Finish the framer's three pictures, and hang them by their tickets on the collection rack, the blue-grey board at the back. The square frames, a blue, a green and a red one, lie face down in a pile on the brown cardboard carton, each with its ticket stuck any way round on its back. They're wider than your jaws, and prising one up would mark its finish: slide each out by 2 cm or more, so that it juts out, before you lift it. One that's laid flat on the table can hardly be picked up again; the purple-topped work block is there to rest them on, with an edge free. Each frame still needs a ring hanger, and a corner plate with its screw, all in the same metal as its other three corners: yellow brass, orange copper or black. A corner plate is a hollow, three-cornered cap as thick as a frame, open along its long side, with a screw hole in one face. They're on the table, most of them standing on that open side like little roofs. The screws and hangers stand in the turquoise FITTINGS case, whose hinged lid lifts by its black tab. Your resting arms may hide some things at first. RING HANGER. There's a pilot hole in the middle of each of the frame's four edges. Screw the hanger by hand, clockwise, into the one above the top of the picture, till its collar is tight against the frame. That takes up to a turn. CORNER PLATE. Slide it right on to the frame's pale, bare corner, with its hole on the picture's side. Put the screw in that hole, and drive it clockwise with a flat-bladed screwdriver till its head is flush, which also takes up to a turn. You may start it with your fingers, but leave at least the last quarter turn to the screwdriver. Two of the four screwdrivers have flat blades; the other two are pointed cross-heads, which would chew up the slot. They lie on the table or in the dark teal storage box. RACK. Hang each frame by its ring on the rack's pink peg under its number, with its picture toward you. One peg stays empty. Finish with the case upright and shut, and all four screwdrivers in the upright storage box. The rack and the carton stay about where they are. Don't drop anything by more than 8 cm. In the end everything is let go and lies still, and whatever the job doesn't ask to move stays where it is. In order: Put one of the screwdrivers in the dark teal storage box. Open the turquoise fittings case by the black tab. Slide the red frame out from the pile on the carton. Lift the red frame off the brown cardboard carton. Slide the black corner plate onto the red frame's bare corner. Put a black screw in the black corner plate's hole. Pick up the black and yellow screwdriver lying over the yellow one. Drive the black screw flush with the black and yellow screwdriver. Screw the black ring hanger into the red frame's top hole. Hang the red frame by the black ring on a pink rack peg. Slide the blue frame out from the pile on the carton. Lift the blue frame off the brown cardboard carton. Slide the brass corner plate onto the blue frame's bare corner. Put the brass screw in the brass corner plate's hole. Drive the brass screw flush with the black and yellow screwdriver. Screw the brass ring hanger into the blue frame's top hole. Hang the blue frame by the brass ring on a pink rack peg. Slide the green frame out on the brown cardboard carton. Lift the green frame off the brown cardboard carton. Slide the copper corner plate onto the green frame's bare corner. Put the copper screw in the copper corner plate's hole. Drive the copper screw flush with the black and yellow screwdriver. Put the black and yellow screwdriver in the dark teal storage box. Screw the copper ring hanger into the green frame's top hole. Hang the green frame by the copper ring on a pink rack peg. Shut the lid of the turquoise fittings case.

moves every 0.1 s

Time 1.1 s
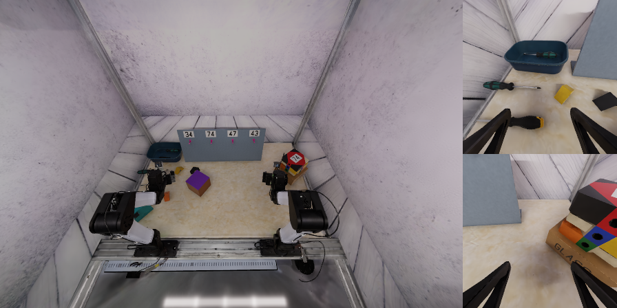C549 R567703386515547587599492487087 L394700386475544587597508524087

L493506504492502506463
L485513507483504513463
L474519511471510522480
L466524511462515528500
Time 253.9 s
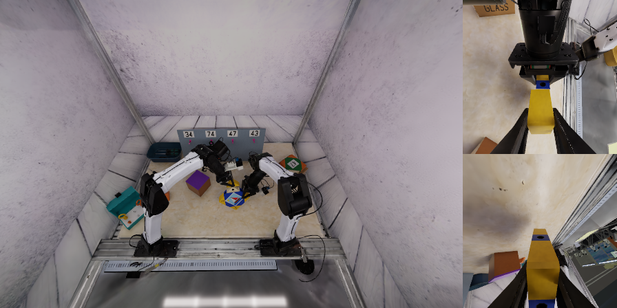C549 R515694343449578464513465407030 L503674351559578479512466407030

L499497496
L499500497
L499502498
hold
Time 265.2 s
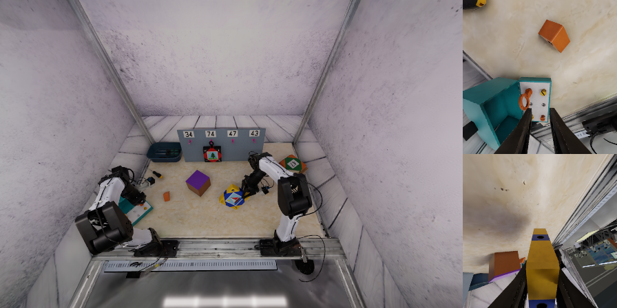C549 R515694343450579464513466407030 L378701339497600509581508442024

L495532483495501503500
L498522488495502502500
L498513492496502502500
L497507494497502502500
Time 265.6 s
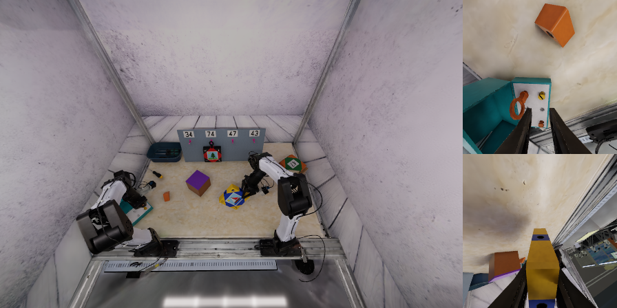C549 R515694343450579464513466407030 L377706337497600508580508441024

L498506493497501502500
L499506491496501502500
L500506490496501502500
L500505491496501501500
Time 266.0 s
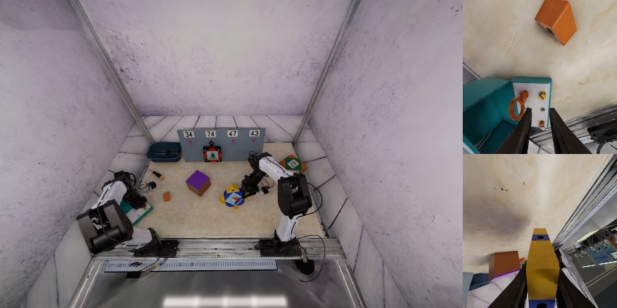C549 R515694343450579464513466407030 L377707336496600507580508441024

L500503494497501501500
L500501497
L501501498
L501501498
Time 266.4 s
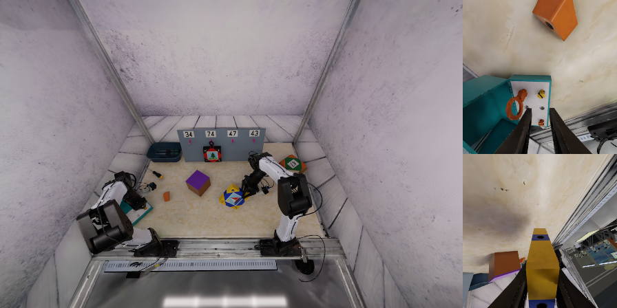C549 R515694343450579464513466407030 L377708336494600505580508440024

L502500499
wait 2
L500507500
L499513501499500501500
L499513502
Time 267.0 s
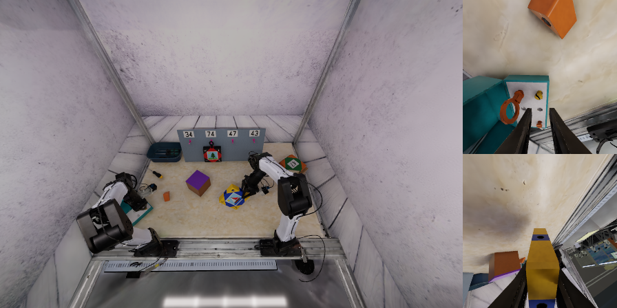C549 R515694343450579464513466407030 L377710334495600503580506440024

L497512505
L495510508502500502500
L495510508503500502500
L496508507502500502500
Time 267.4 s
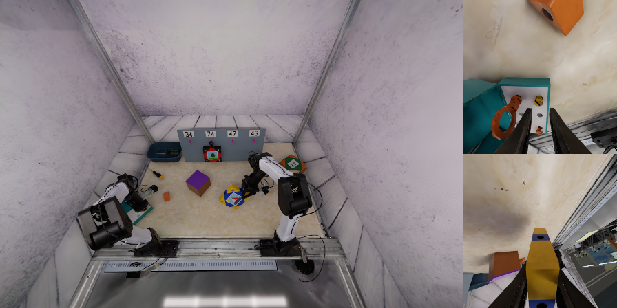C549 R515694343450579464513466407030 L377713334495600503580506440024

L497507506
L498507505
L499509504501500501500
L499508503
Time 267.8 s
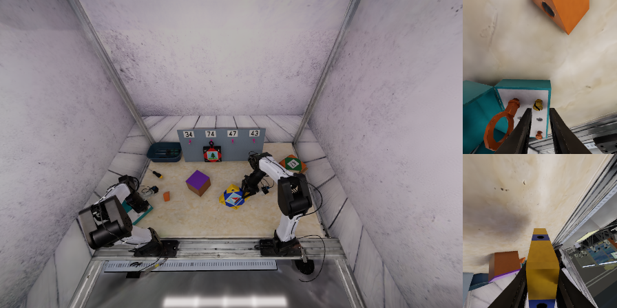C549 R515694343450579464513466407030 L377716334494600503580506440024

L498505505
L498503505
L498501505
L499501504
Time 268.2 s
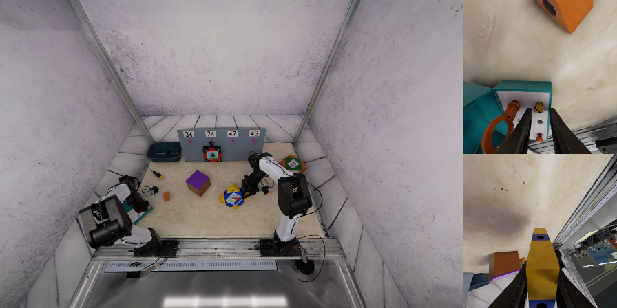C549 R515694343450579464513466407030 L376716335494600503580507440024

L499501504
L499501504
L499501503
L499500502
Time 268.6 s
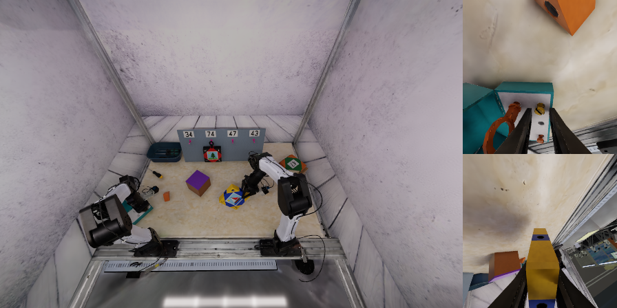C549 R515694343450579464513466407030 L376717335493600504579507440024

hold
hold
hold
L500500500500500499476
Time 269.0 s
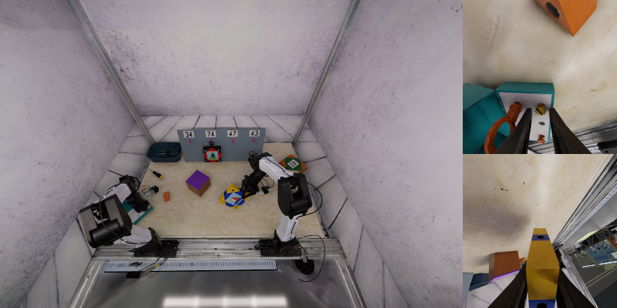C549 R515694343450579464513466407030 L376717335493600504579508440019

L500500500500500499476
L500500500500500499487
L501500500500500499487
L501500500500500499487
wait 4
L502492500
L502484499499500499490
L503476497498500498490
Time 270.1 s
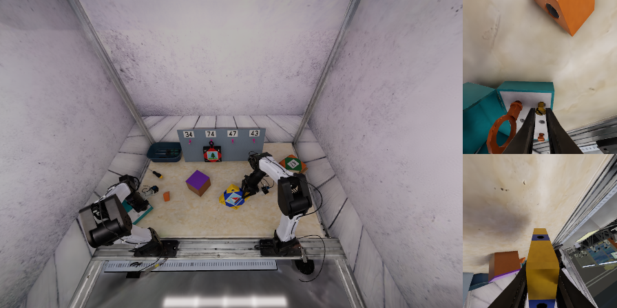C549 R515694343450579464513466407030 L376715335494600503579507440014

L504471494497500498490
L504463493
L505458492
L502459497501500501490
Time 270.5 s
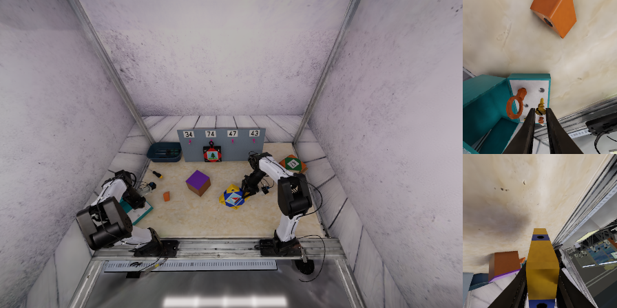C549 R515694343450579464513466407030 L376705336495600502580505440014

L500463501503500502490
L501477499
L501486498
L502492497
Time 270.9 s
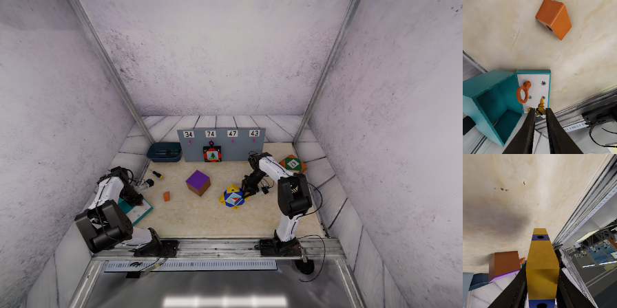C549 R515694343450579464513466407030 L376700336495600502580505440014

L501492499
L500492500
L500492501
L500493501
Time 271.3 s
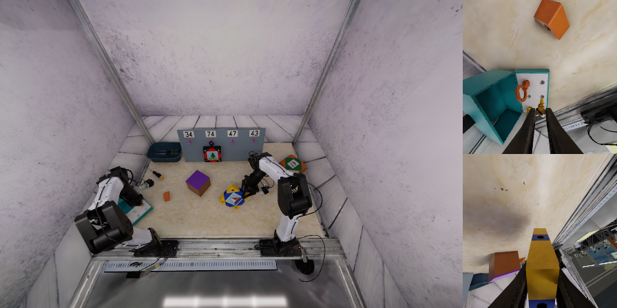C549 R515694343450579464513466407030 L376699335494600503580506440014

L499495501
L500498501
hold
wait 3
R500500498506491500490 L503500503501497498490
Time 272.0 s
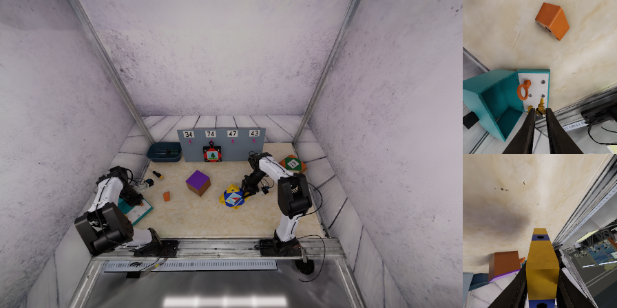C549 R515694343450579464513466407030 L376698336494600504579507440014

R499500497512482499490 L507499507502494497490
R498500497520469498490 L513498511503490494490
R499498498527459496490 L518499514503487492490
R501497500530452496490 L522499515503483490490
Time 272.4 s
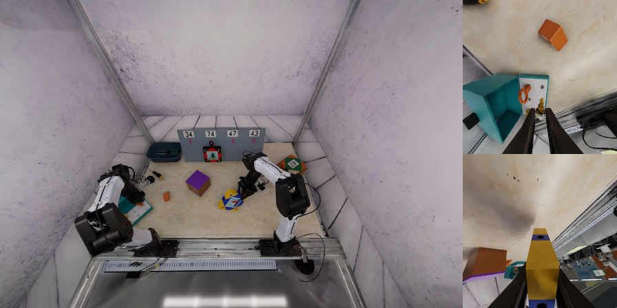C549 R512695341461584464540480410030 L380696339497600508583507445014

R503496502532449495490 L524500516502480488490
R504494504532449495490 L530500518501477485490
R504492506532449495490 L534499520501474482490
R503490509531449495490 L540498521500473480490
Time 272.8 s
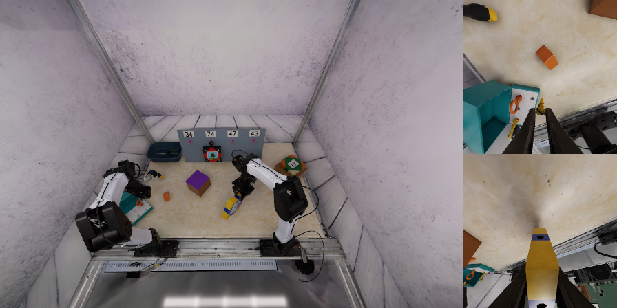C549 R510695339480594471578497438030 L388695345508599511592497462014

R501489512531449495490 L544496521498472479490
R499489515530449494490 L547495520496472478490
R498489517530448494490 L548494519494471478490
R495489520529448493490 L549494516491471478490
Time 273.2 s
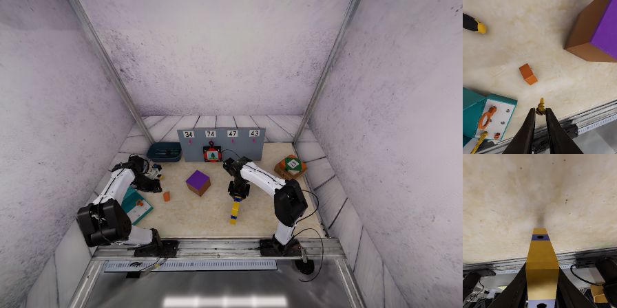C549 R508694338496599484599502485030 L403692351523596514596479483014

R494488521529448492490 L549493514489471477490
R492488522529449491490 L549492511486472477490
R490487523529449490490 L550491509484473478490
R488487524528449489490 L551490507482474478490
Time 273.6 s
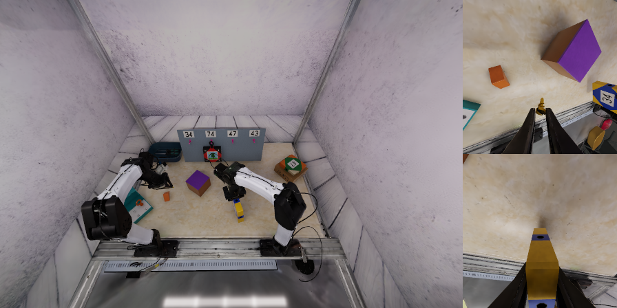C549 R505693338506600504593493535030 L418689355539591511591460508014

R488488523527449487490 L551490504480475479490
R487490522526450484490 L550489501478475480490
R486491521526451483490 L549489499476476480490
R485491519526451481490 L549488497474477482490
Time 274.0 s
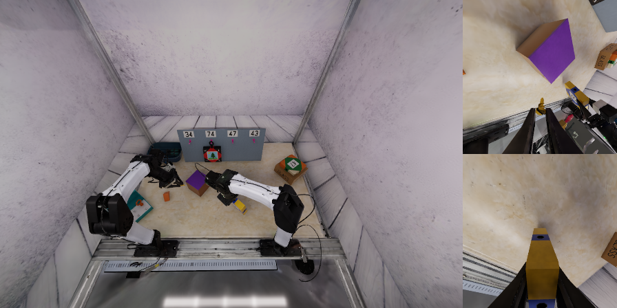C549 R499693339512596525562474574030 L434685355554584505579448533014

R484491519526452479490 L549487495472478482490
R482490518526453478490 L548486493470479484490
R480489517526454477490 L547486491468480485490
R479490515526455475490 L546486488466481486490
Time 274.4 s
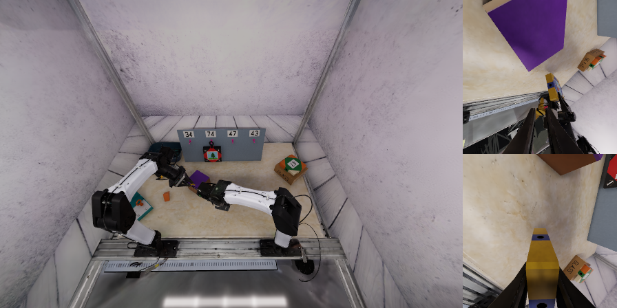C549 R494693338512588545514454588030 L449680352565576496563449558014

R478491513527456473490 L546486486464482487490
R478492510528458471490 L545485483463483489490
R478493508528459470490 L544483482461484491490
R479492505528461469490 L543483480460486493490
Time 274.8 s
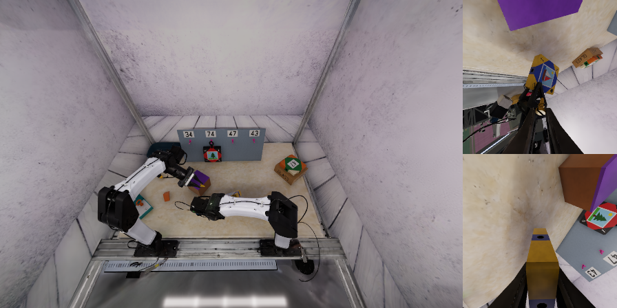C549 R488694335509577563461444573030 L463674347574565483550464579014

R480490503529463470490 L542483479459487494490
R483489501528468473490 L537486479462490496490
R486489499527472476490 L532488479465492498490
R490489501523480482490 L524491484473494499490
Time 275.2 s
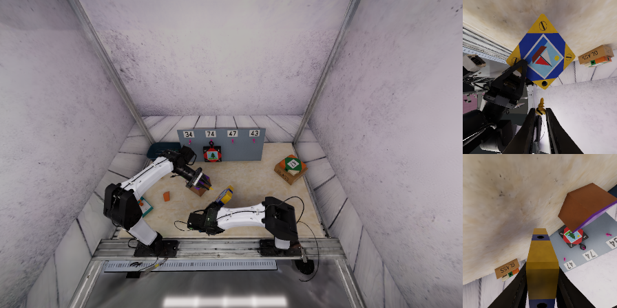C549 R483696330502565576425450544030 L475669340578555470543488589014

R493489503520486487490 L518495488479496500490
R496488507516492493490 L511499494485497500490
R498488510514497497490 L506501498489498500490
R499488511513499500490 L503503500492498500490
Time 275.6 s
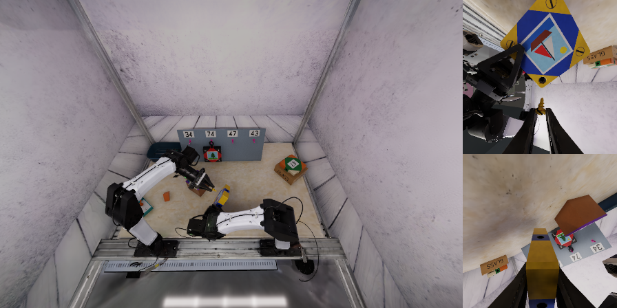C549 R482696329499561579417456533030 L478667338579552466541497591014

R499488511512500501490 L502504500493499501490
R499488511512501501490 L502504500494499500490
R499488510511501501490 L502504500494499500490
R500488509511501501490 L501504500495499500490
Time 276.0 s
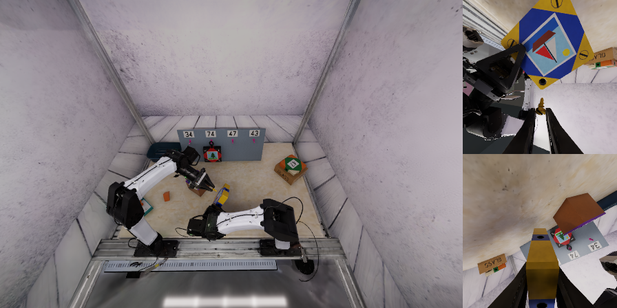C549 R482695330499558581416455531030 L478667338579551465541500591014

R501490508509501501490 L500503499497500500490
R501492506507501501490 L500502499
R501493504505501501490 L499502499
R500495502 L499502499
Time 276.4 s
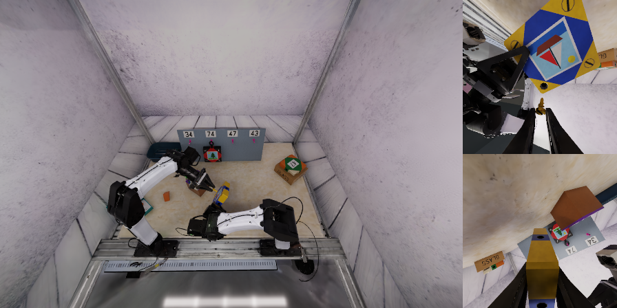C549 R482693331499553585417452528030 L479667338579550464541502591014

R501497501
hold
hold
hold
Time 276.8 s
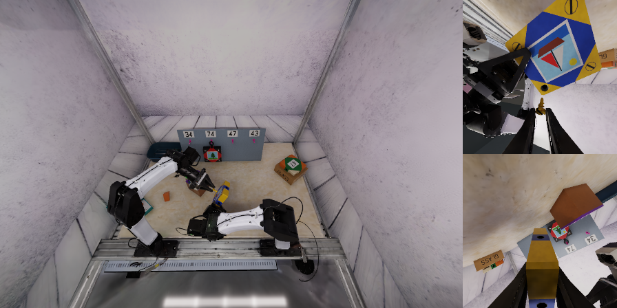C549 R482693332499552586417452528030 L479668338579550464541502591014

hold
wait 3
L504502500499500499490
L507504501
L510505501499500498490
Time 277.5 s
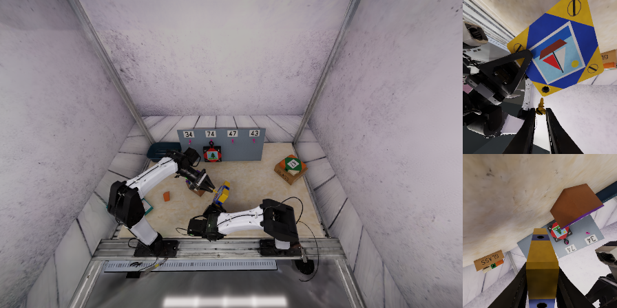C549 R482693332499552586417452528030 L479669337579549463541503591014

L511504502499500497490
L510504502498500497490
L510504503498500497490
L510505502498500498490
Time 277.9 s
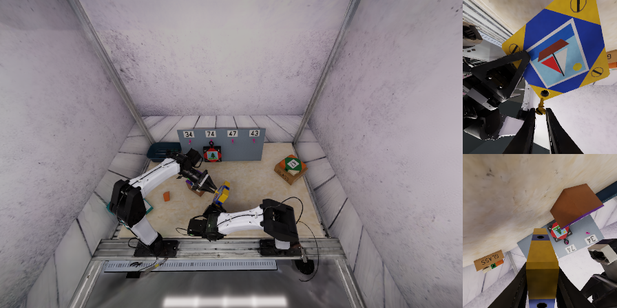C549 R482693332499552586417452528030 L481670337579547461542504591014

L509504501
L506501502
L504499503
L504499503
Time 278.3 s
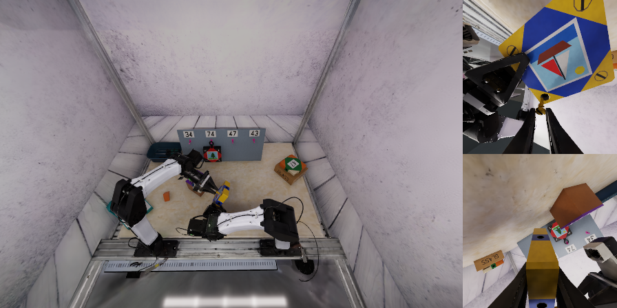C549 R482693332499552586417452528030 L482671337579546461542505591014

L503499503
L503499503
L503499502
L502499501
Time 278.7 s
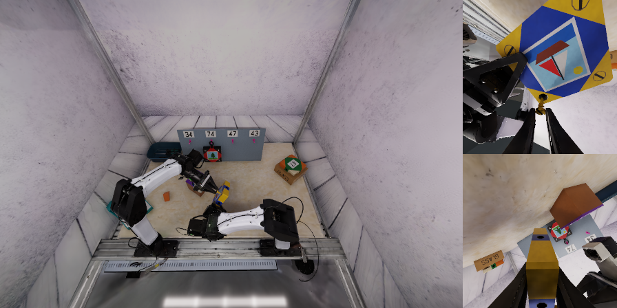C549 R482693332499552586417452528030 L483671337580546461542505591014

hold
hold
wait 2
L502501500500501500490
L505502499
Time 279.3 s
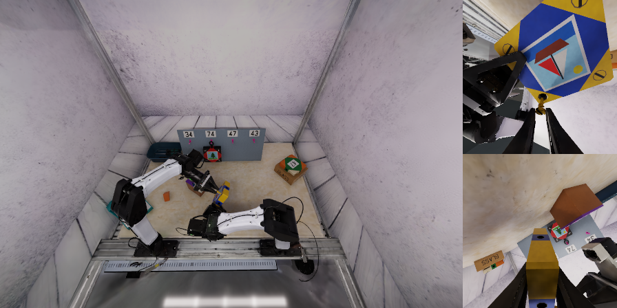C549 R482693331499552585417452528030 L483672337580546461542505591014

L506502499500502500490
L507502499500503500490
L507502500
L507501500500503500490
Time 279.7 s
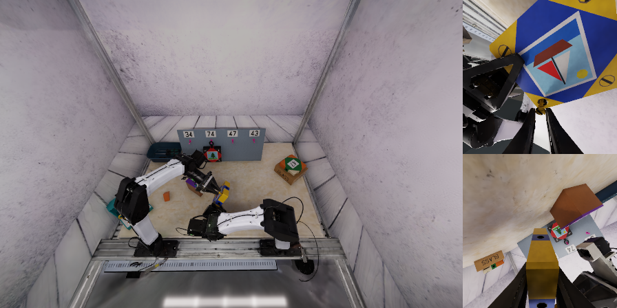C549 R482693331499552585417452528030 L485673337579546458544506590014

L507501499
L507500499500503500490
L504500499
L502499500
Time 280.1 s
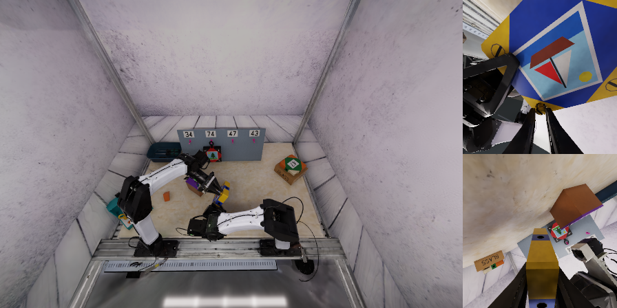C549 R482693331499552585417452528030 L488674336577546456546507589014

L500498500
L499498500
L499498500
L499498500
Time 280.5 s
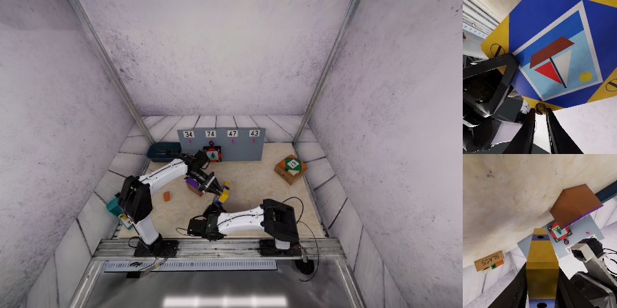C549 R482693331499552585417452528030 L488674336577546456546507588014

hold
hold
hold
hold
